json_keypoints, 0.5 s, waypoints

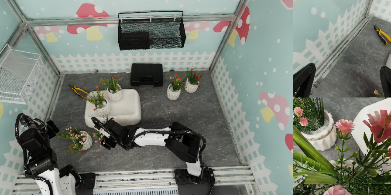R 209 155 93, 32 67 -67, 90 -43 1, 84. L 211 436 232, 77 52 -37, 56 -83 0, 91. Camera -133 -45 957, 56 -3 -83, -4 -100 1
{"right": {"points": [170.9, 75.4, 173.4, 162.3, 177.6, 92.2, 256.5, 133.2, 93.1]}, "left": {"points": [118.7, 374.0, 276.7, 242.2, 390.1, 232.3, 180.4, 482.2, 232.4]}}

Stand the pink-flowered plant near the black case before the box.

{"right": {"points": [167.6, 77.4, 157.9, 167.3, 179.0, 81.6, 243.5, 145.3, 82.1]}, "left": {"points": [118.6, 373.9, 276.8, 242.3, 389.7, 232.6, 180.2, 482.4, 232.6]}}
